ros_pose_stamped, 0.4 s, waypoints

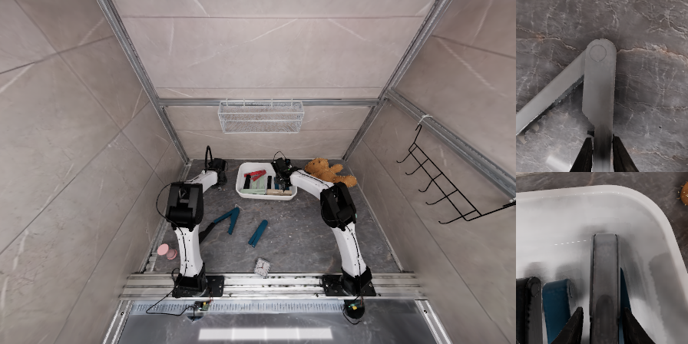R 516 -98 59, 57 -17 -81, -25 -97 2, 36. L 505 307 44, 44 24 -87, 47 -88 -1, 16. Camera -47 65 801, 64 0 -76, -1 -100 0
right_pose: {position: {x: 0.5165, y: -0.0983, z: 0.0590}, orientation: {x: 0.943, y: -0.117, z: 0.306, w: 0.050}}
right_gripper: {position: 0.0363}
left_pose: {position: {x: 0.5052, y: 0.3068, z: 0.0438}, orientation: {x: -0.938, y: -0.232, z: -0.249, w: 0.067}}
left_gripper: {position: 0.0164}

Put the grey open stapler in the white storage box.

right_pose: {position: {x: 0.4886, y: -0.0967, z: 0.1187}, orientation: {x: 0.942, y: -0.114, z: 0.312, w: 0.045}}
right_gripper: {position: 0.0357}
left_pose: {position: {x: 0.5030, y: 0.2875, z: 0.1134}, orientation: {x: -0.940, y: -0.229, z: -0.245, w: 0.062}}
left_gripper: {position: 0.0000}
